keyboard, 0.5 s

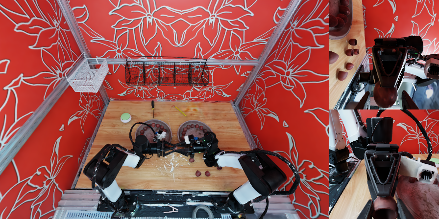R 73 699 333, -100 7 1, 1 2 100, 29. L 53 701 331, 100 1 1, 1 -100 3, 43. Camera 861, 0 75 66, 100 -1 0

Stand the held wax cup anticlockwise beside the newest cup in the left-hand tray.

R> x6 L> x2
